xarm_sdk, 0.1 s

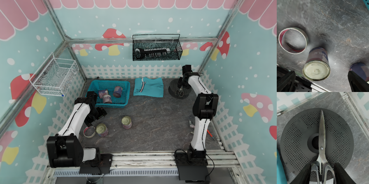R 541 -355 134, 44 -23 -87, -48 -88 -1, 37. L 225 311 132, 5 1 -100, 65 -76 3, 93. Camera -118 42 881, 62 -1 -79, -1 -100 1
right.set_servo_cartesian([540.6, -355.3, 134.4, -179.5, -30.0, -28.6])
right.set_gripper_position(336)
left.set_servo_cartesian([224.9, 311.1, 131.5, 178.5, -2.4, 40.8])
left.set_gripper_position(844)

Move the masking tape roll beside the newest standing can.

right.set_gripper_position(343)
left.set_servo_cartesian([224.5, 339.8, 110.8, 178.8, -1.0, 54.2])
left.set_gripper_position(850)
